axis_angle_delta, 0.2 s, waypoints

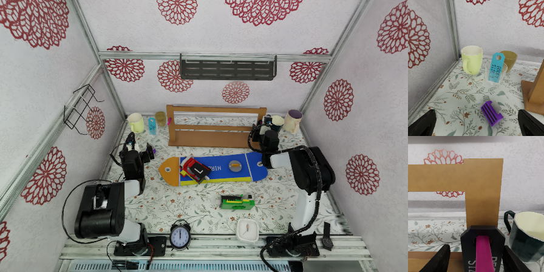R 537 -246 152, 99 -2 -12, -2 -100 -2, 60. L 393 373 151, 94 26 -23, 26 -96 0, 94. Camera -140 60 876, 64 -1 -77, 0 -100 1

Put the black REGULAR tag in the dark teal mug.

right position: 0.1 -0.4 0.0; rotation: -0.69 -0.42 -0.59 0.9; gripper: 6.0
